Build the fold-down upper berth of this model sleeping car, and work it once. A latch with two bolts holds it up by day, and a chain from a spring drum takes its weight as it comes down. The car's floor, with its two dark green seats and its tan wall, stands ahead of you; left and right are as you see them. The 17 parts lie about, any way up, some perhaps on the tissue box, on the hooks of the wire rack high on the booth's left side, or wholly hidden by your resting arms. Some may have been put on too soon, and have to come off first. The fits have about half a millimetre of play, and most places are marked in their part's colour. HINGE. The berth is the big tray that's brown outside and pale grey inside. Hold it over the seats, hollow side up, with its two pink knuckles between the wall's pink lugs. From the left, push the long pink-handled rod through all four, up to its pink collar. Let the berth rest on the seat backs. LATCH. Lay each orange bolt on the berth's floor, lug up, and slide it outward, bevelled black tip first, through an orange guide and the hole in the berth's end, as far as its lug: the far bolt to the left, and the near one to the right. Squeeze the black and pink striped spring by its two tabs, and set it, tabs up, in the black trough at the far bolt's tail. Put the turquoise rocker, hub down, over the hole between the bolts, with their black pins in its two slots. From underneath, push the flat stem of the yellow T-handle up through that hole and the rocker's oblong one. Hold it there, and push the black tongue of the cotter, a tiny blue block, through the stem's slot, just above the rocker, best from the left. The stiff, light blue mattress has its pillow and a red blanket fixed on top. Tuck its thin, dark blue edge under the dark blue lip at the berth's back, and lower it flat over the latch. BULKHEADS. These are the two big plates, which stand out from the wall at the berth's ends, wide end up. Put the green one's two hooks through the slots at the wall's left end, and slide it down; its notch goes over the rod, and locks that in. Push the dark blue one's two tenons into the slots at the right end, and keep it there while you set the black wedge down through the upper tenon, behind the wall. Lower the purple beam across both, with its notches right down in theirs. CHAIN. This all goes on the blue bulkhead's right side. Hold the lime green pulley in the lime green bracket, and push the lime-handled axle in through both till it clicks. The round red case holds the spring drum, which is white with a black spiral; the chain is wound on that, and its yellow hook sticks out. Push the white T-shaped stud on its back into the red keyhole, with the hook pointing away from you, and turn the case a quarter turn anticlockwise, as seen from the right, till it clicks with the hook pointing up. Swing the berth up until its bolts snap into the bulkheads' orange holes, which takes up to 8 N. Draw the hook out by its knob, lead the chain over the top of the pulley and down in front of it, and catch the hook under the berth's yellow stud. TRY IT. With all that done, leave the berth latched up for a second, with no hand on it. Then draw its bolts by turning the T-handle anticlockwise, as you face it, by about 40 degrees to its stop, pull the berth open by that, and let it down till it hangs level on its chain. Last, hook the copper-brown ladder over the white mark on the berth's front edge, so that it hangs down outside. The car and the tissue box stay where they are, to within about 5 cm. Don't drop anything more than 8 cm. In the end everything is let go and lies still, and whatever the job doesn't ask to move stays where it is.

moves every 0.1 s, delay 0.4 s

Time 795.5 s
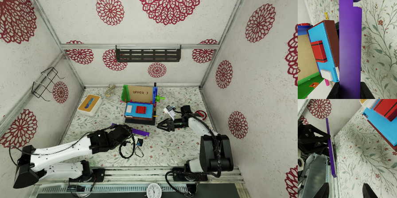C550 R513675347404527499519570569043 L474674341533567566472574439026

R483497497503491498500 L508490507506499497490
R485499498501492498500 L508490507506499497490
R487499499501493498500 L507491506504499497490
R488498499500494498500 L505493504503499498490
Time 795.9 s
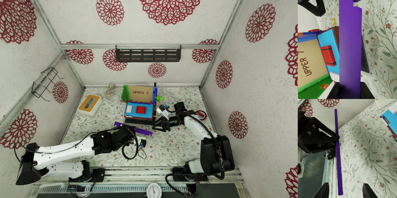C550 R505671345405530490510559580043 L478672341533563570470577444026

R489499498500495498500 L504496502
R490499498499495499500
R490499499499495499500
R491500499499495499500
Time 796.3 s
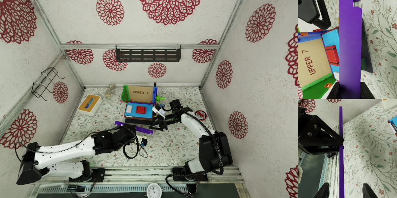C550 R501669345407532485505554584043 L479670342533560573471580447026

R494501498498496499500
R496502497497497498500
R497503497496498498500
R497502497496498499500
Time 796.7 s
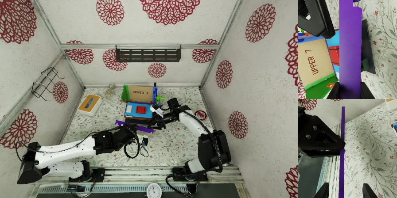C550 R498668345407533482502551586043 L480669343534559574472581448026

R497502497496498499500
R498502497497498499500
R499501498
hold
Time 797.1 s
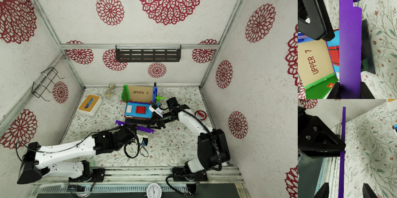C550 R498668345408533481501551586043 L480669343534559574472581448026

hold
hold
hold
hold
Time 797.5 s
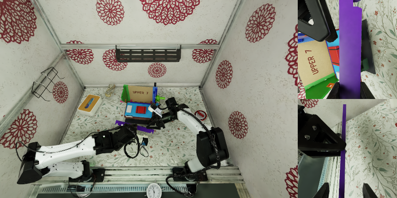C550 R497669345408534479500553585043 L480669343534559574472581448026

R492501498
R485503495
R486503495
R487504496
R489501499501503500500
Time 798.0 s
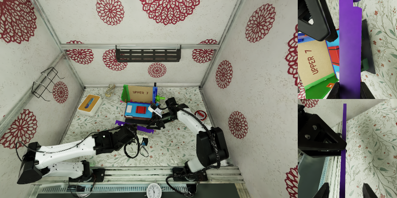C550 R497669345408534478500553585043 L480669343533559574472581448026

R491501499502503500500
R491501500502503500500
R493501501502503500500
R493501500501503501500
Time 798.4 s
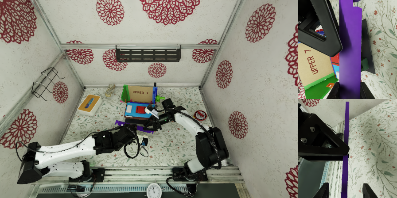C550 R492670343409533476498554584043 L480669343533559574472581448026

R493501500
R493501499
R493500500502502500500
R496499500502502500500
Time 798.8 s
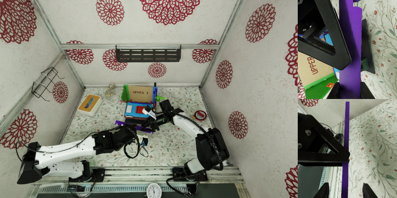C550 R489671342409534476498554584043 L480669343533559574472581448026

R499499501502502500500
R501499502502503500500
R501499501502502500500
hold
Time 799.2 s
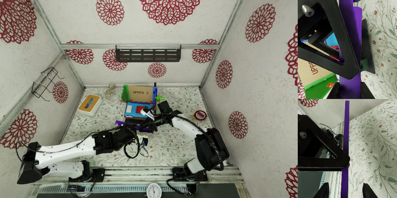C550 R486672341409533476498554584043 L480669343533559574472581448026

hold
hold
hold
hold
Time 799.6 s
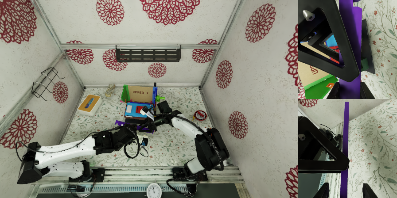C550 R486672341409534477498554584043 L480669343533559574472581448026

hold
hold
R500501500500500500460
R500500500500500500460
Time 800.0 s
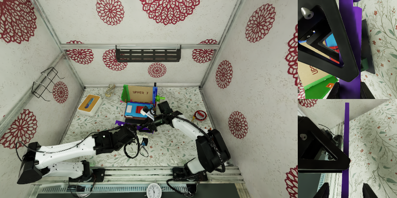C550 R486672341408534478499553585043 L480669343533559573472581448026

R500500500500500500479
R500501501500501500493
R500501501500501500493
R500501501501501500493
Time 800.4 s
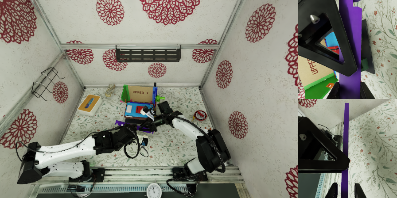C550 R486672341408533478499553585014 L480669343533559574472581448026

hold
hold
R500500502
R500500502
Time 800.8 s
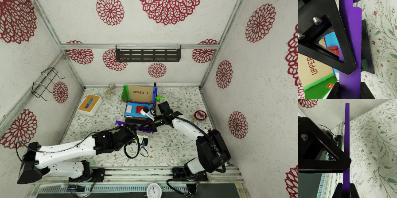C550 R486672341408533478499554584008 L480670343533559573472580448026

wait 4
L499499501500500499522
L499499501500500499522
L499499501500500499520
R500498497
R500497496498498501493
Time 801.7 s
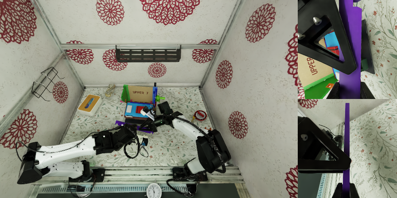C550 R486672341408533478500554584008 L480670343533559573472580448027

R500498495498498501493
R500498496498498501493 L496494491
R500498496498498501493 L492488482
R500497496498498501493 L487484476
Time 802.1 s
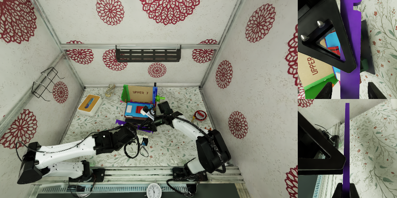C550 R486672343408535481502551586008 L480669343534559573472581448047

R500497497 L485481474
R500498498 L487485485500498502500
R500498500 L489492494501497503500
R499498501 L491499501501496504500
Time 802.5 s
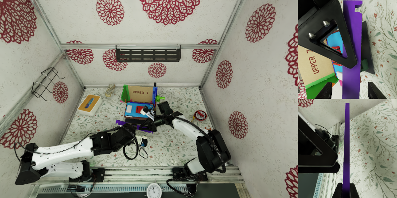C550 R486672342408535481502552586008 L479667340536558573473581448047

R499498501 L494500501501497504500
R499498501 L496499501501498503500
L497498501
L499498501
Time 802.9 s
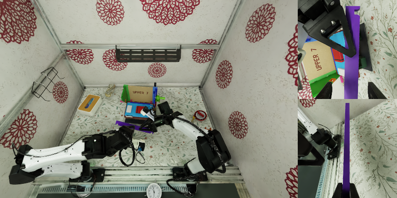C550 R486672341408534479500553585008 L477663334537558572473581448047

hold
hold
hold
hold
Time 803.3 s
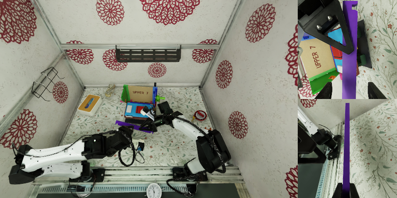C550 R486672341408534479500553585008 L476663335535559573473581448047

hold
hold
R498486504503501499493
R496472507507502497493
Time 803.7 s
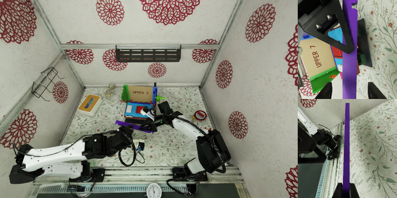C550 R486672341408534479500553585008 L476663335533559574472581448047

R495468508509502497493
R497467511511503494493
R499471513511504492493
R500475515511504491493
R502480521511504490493 L495498506496501495500
R503487526511504487493 L490497513492501491500
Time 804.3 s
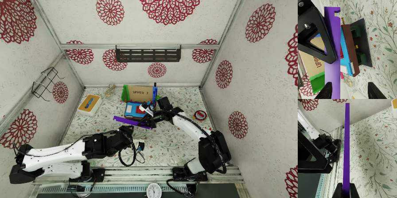C550 R484662344408534481500547588008 L476663335533559574472581448047

R504491530510505486493 L487495517489502488500
R508493532511504486493 L487495517488504486500
R512494535512504485493 L490499514486507486500
R514498535511504486493 L494501510487509487500
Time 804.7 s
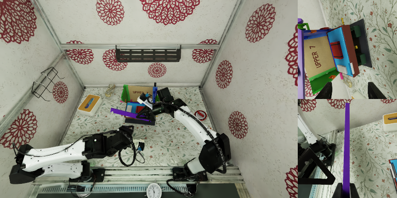C550 R483648349409539488502533594008 L475663335534560573473580447047

R516504537511504485493 L493501512486510485500
R518509538510503484493 L493499513484511483500
R518514540509503485493 L490496517483511480500
R518518538508503486493 L492493516483513478500
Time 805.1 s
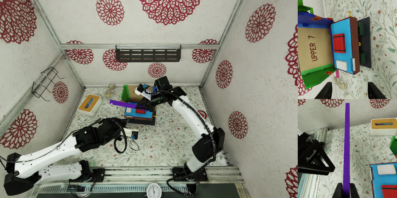C550 R483639359412547496506519598008 L468660344539562568487577437047

R516523533504502487493 L496489515483514477500
R514523530503502489493 L497488514483515476500
R512524529502502491493 L496488513482515476500
R511527527500502493493 L494489512482514475500
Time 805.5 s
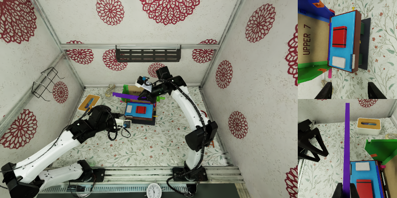C550 R486636371417555505509505600008 L461660353548565558500567426047

R509521520499502495493 L493488511482513475500
R507517514499502495493 L492488510482513475500
R506512507499502496493 L491486510482512474500
R505509506499502496493 L490486511482512474500
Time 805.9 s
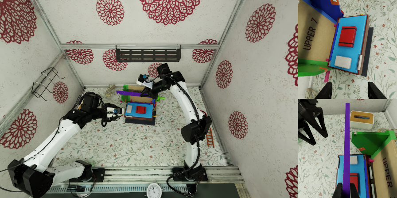C550 R488639380420560508509499600008 L455657363563562546510552415047

R504510506499502497493 L490487508482511475500
R504510506499502497493 L491487505484510477500
R504511505499502497493 L493487500486508479500
R503510505499501497493 L497488494490507483500
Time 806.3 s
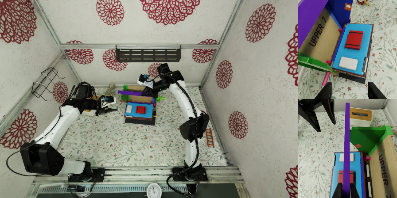C550 R489642383421561508509499600008 L449655373577554533516533407047

R502509503 L498489494491506485500
R501506502 L497490496492505486500
L495491499492504487500
R501498498 L495493499492503487500
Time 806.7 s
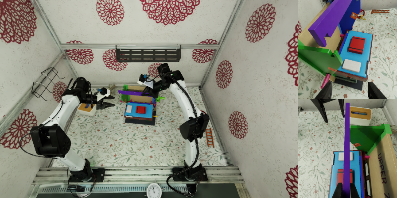C550 R490642383422562509510498599008 L445654379587545522516517403047

R500498498 L495492498493502488500
R500498498 L496492498493502488500
R500498499 L495491499493502488500
R500498499 L496492499494502489500
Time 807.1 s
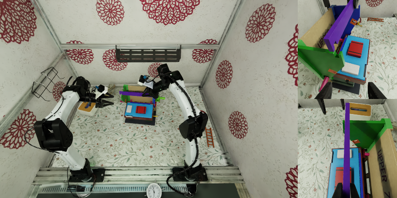C550 R490645384424564509511499599008 L444652381590539517514510401047

R500498499 L497494497495501490500
R500498499 L499494494496501491500
R500498499 L499493494497501492500
R500498499 L499494495498501492500
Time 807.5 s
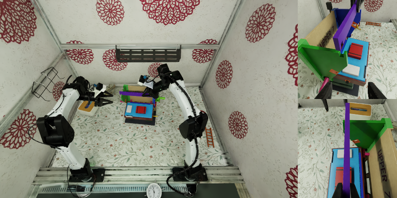C550 R490645384424564508510499599008 L442651382592536514513505401047

R499498499 L499494496498500493500
R500498499 L499496497498500494500
R500498499 L500498498498500495500
R500498499 L500500498498500497500
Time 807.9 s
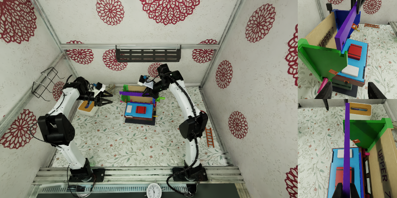C550 R490645384424564508510500599008 L442651382593534513512503401047

R500498499 L500502499
L500503499
L500503499
R500498499 L500502500
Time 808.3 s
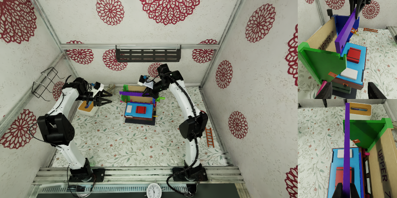C550 R490645384424564508510500599008 L442649382595529513513502401047

hold
hold
hold
hold
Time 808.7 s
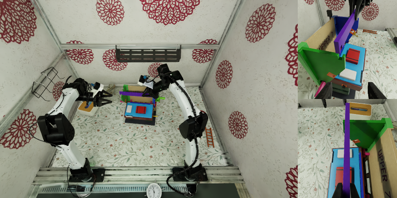C550 R490645384424564508510500599008 L442649381595528512513500401047

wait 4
R499501499
R499503499
R498505500501501500493
R497505502
R496504503
R495503504503501501493
R495502504
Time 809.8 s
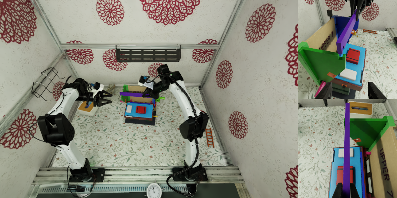C550 R491646384424564508510501599008 L442650381595528512513500401047

R495502503
R496502504
R497503503
R498503502
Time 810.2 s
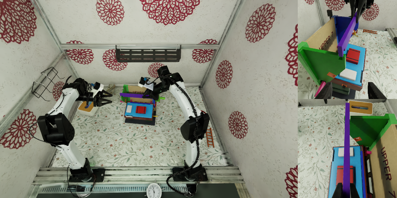C550 R491647383424564508510500599008 L442650381595528512513500401047

R499503501
R498502501
R498503501
R498504502
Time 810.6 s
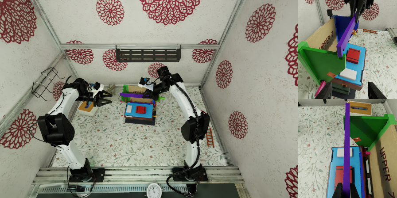C550 R491648384423563509510499599008 L442650381595529512513500401047

R497504502
R497504501
R497503501
R497502501
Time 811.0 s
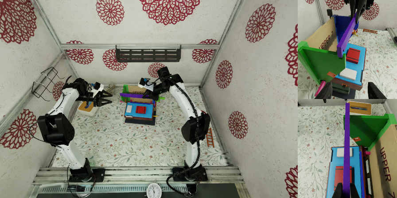C550 R491648384423563509510498599008 L442650381595529512513500401047

R497501501
R497501501
R498501502
R499500502
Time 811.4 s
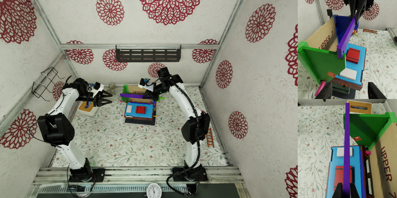C550 R491649384423563509510498599008 L442650381595529512513500401047

R499500502
R499500502
R500500502
R500500502
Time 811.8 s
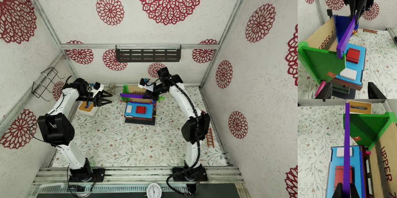C550 R490649384423563509511499599008 L442650381595529512513500401047

R500500502
R500501502
R501501502
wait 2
R500502502
R499503502500500498493
R499503502
R500504503
R501505503
R500505502
R500506501
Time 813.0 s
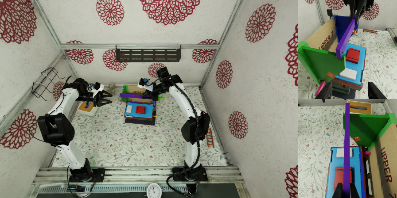C550 R490649384423563510511498599008 L442650381595529512513500401047

R500506501
R500507501
R500507501
R501508501
R501508501
R501508501
R501506501499501499493
R501505501
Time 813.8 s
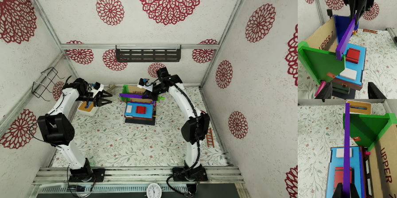C550 R489649384424564510511498599008 L442650381595529512513500401047

R501506502499500499493
R502506502499499499493
R501507501
R501507500
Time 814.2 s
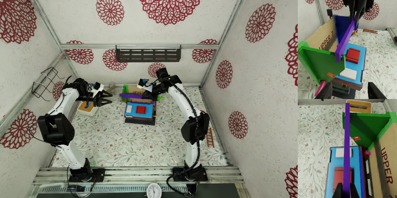C550 R489650384424564510511498599008 L442650381595529512513500401047

R501508499
R501508499
R501508499
R501508499
R501508499
R501508499
R501507499
R501507499
R501507499
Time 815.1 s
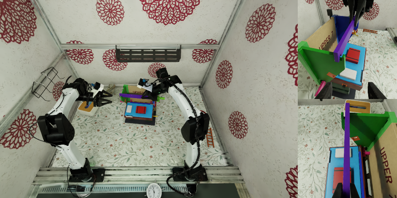C550 R489650385424564511512498599008 L442650381595529512513500401047

R501507499
R501507500
R501507500
R501503501
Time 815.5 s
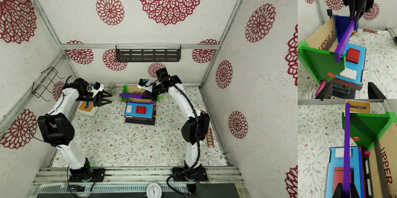C550 R489650384424564511512497599008 L442650381595529512513500401047

hold
hold
R500498500
R500498500
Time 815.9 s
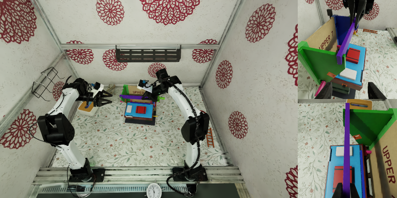C550 R489652384424565510511498599008 L442650381595529512513500401047

R500500501
R501502501499501500493
R501503501
R502505501498501499493
R502508501498501498493
R503511501497501497493
R504513501496501496493
R504516501496502495493
R505518501496502494493
R506521501495502493493
R503510501498501497493
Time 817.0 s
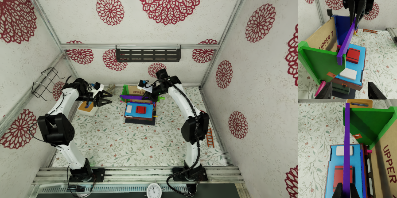C550 R490653384424565509511498599008 L442650381595529512513500401047

R499498501501500500493
R499498501
hold
hold
